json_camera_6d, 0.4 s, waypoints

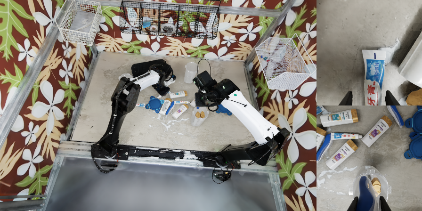R 223 -19 833, 4 12 99, 100 -5 -3, 26. L 30 -85 1087, 16 33 93, 64 69 -35, 39. Camera 944, 2 -47 -88
{"right": {"position": [0.223, -0.019, 0.833], "rotation": [-0.045, -0.992, 0.117, 0.998, -0.049, -0.030], "gripper": 0.026}, "left": {"position": [0.030, -0.085, 1.087], "rotation": [0.753, -0.651, 0.097, 0.638, 0.685, -0.351], "gripper": 0.039}}

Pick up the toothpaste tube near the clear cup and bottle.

{"right": {"position": [0.221, -0.015, 0.857], "rotation": [-0.037, -0.994, 0.106, 0.999, -0.041, -0.029], "gripper": 0.022}, "left": {"position": [0.030, -0.078, 1.091], "rotation": [0.753, -0.649, 0.106, 0.639, 0.685, -0.349], "gripper": 0.028}}
